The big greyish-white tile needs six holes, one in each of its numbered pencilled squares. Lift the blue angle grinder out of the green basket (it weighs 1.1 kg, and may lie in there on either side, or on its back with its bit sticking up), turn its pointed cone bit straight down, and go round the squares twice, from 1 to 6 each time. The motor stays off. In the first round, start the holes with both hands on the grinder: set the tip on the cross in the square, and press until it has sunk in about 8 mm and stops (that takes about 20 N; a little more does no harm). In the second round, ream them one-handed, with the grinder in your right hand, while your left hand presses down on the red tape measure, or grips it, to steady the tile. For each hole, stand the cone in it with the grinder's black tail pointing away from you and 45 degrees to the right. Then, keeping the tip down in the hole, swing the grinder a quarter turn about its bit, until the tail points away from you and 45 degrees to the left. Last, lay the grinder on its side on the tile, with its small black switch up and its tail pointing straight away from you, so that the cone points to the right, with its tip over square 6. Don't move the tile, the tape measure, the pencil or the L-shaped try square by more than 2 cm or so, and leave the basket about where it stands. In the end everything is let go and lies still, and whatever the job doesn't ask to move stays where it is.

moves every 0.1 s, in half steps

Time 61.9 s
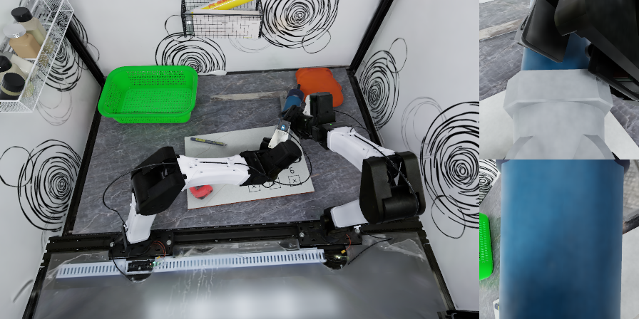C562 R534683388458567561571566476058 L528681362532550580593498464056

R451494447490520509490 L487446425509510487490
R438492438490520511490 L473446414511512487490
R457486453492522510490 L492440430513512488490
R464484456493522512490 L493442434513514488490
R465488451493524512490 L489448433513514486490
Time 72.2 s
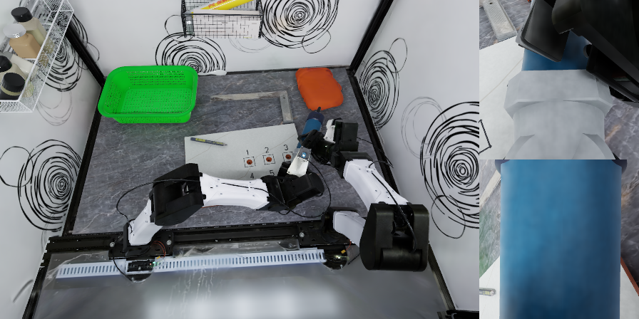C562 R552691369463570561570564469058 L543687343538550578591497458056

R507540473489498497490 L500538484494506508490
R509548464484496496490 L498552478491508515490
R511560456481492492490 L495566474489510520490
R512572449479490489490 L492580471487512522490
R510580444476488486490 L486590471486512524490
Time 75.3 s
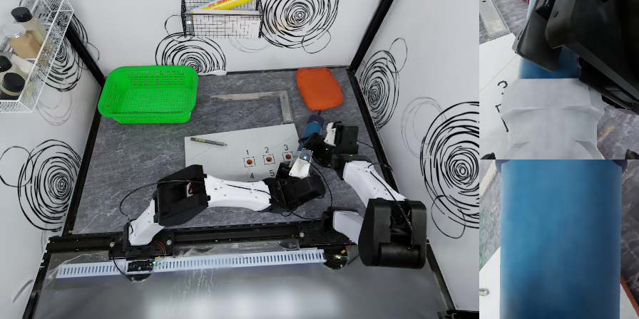C562 R553694368463570561569565469058 L545689343539549578590495457082

R499488504506498500490 L493502498
R499490504506498500490 L493502498
R499490504506498500490 L494502500
R499488504507498502490 L489494490
R498486507506500500490 L485486481
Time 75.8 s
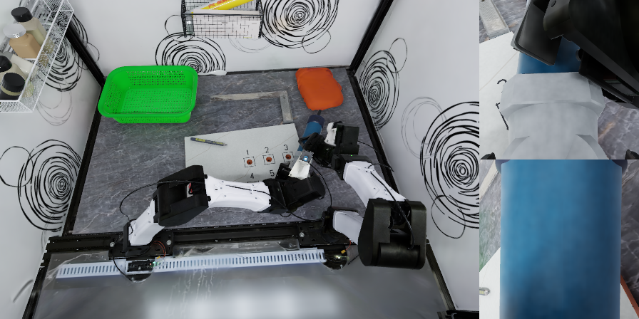C562 R553694368462569561569565469058 L545690342539550577590497456082

R498476507506500500490 L475466461
R498464509506500500490 L467442446500498500500
R498464509 L472432458
R494448508 L461426463499494496500
R490432509499504504490 L444438469496494499500
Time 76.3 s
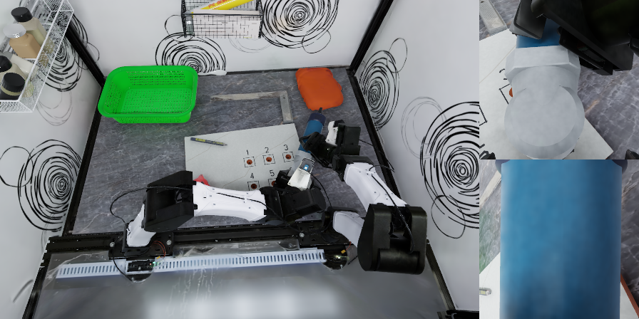C562 R553691369464568564571565472058 L542683332541551576588498453082

R477432514497506505490 L416460480489498507460
R465438517494510508490 L402472490486502510460
R457458511490510511490 L409482499484504510460
R458478507485514512490 L414494504480506509460
R463488510485518512490 L412506511478508512466
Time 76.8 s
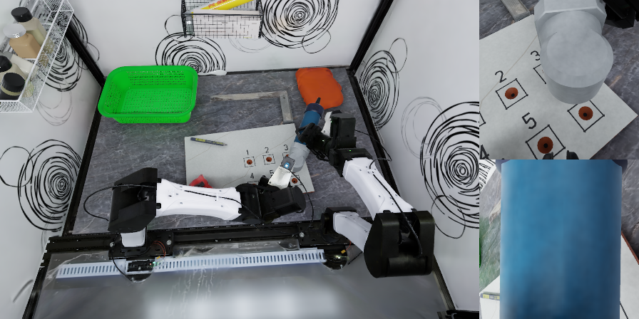C562 R548683372465567566571564472058 L525680329539558571587500452006

R465490515484522510490 L404514513477510514489
R472484520488520511490 L425508507480510511500
R471478524492522510490 L431506504480510509500
R470472528496522509490 L426508501480512509500
R463470532498522509490 L410514503476512512500
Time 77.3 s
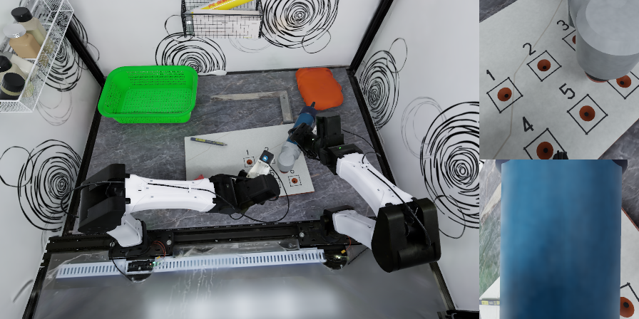C562 R542686372469571563569562464058 L509682332537568563585502447000

R469468531501520510490 L426508503480510511500
R470466535503522510490 L430508500482512509500
R470464537504526509490 L424514495480514511500
R465464540504526507490 L408520495479514514500
R470464537504524509490 L427510496482512509500
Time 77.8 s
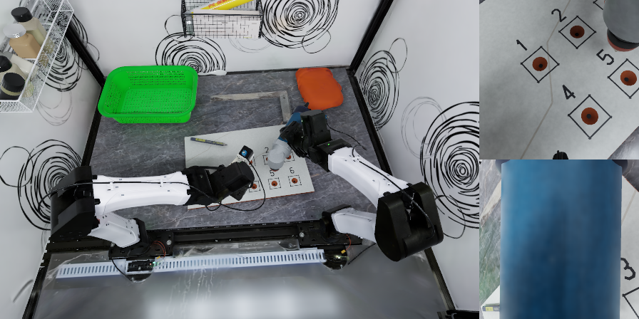C562 R536686374472573562567561459058 L494684333535576554582502443000

R470462537506524509490 L430512491482514509500
R473462538506528509490 L425518491480514509500
R467464540506528507490 L409524491476514512500
R472464536508526508490 L427516490480512509500
R472464536508528508490 L430518485482514509500
